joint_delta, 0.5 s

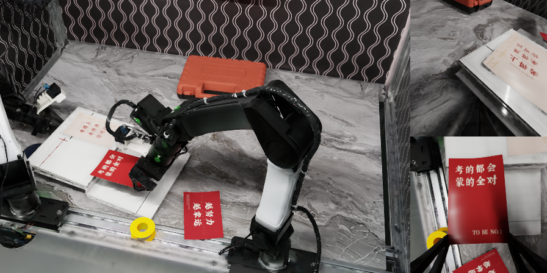R joints 68 87 54 -31 -5 -10, 118 25 95, 8 44 -90, 98 -19 0, 91. L joints 35 116 56 -46 54 96, 293 344 24, 33 -76 -57, -84 -51 20, 0. Camera -569 -286 938, 70 17 -70, 23 -97 0

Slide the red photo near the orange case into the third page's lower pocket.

R507547507546500508498
